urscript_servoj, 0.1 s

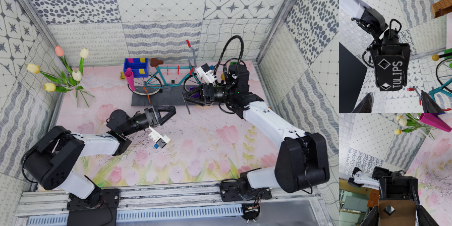R joints 10 79 53 4 -76 44, 289 -79 285, 3 99 -10, 41 -10 -91, 45. L joints -40 90 29 74 37 106, 253 -21 254, 24 -95 18, 40 -7 -91, 59. Camera -117 2 858, 51 -2 -86, -5 -100 -1
servoj([0.1778, 1.3745, 0.9207, 0.0739, -1.3183, 0.7597]) # right
rq_move(123) # right
servoj([-0.6931, 1.5664, 0.5127, 1.2869, 0.6384, 1.8437]) # left
rq_move(84) # left

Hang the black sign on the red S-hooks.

rq_move(255) # right
servoj([-0.7041, 1.6414, 0.5894, 1.3335, 0.6645, 1.8415]) # left
rq_move(81) # left
